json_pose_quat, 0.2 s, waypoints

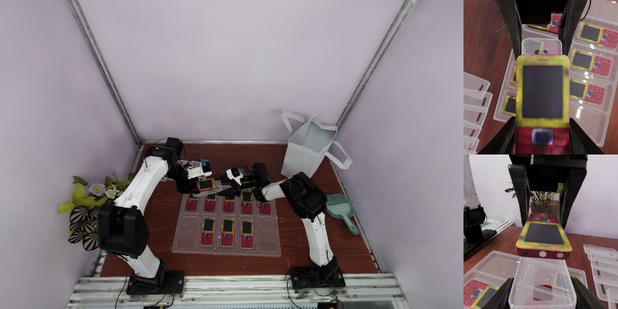R 326 75 154, -20 98 1, 98 20 3, 55. L 310 163 194, 6 -49 -87, -99 -17 2, 52. Camera -127 56 903, 65 -5 -76, -4 -100 3
{"right": {"position": [0.326, 0.075, 0.154], "rotation": [0.541, -0.437, -0.553, -0.459], "gripper": 0.055}, "left": {"position": [0.310, 0.163, 0.194], "rotation": [0.173, 0.741, -0.621, 0.187], "gripper": 0.052}}

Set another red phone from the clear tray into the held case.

{"right": {"position": [0.324, 0.090, 0.146], "rotation": [0.546, -0.456, -0.544, -0.446], "gripper": 0.014}, "left": {"position": [0.310, 0.164, 0.194], "rotation": [0.171, 0.742, -0.621, 0.185], "gripper": 0.011}}
